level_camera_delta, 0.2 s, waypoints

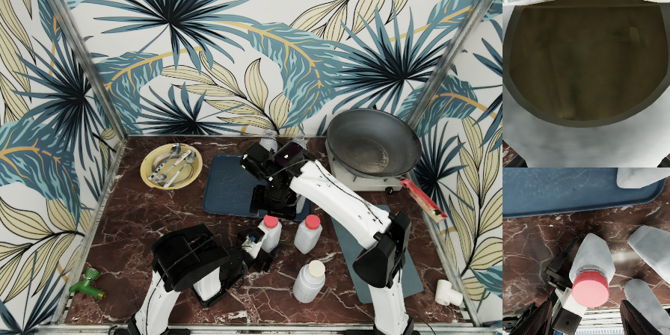R 58 691 376, -7 100 6, 98 7 -16, 65. L 57 836 372, 67 19 72, 73 1 -68, 80. Camera 884, 1 79 61, 100 -1 0

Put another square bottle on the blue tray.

R500500500500500501501 L499504501499499501501
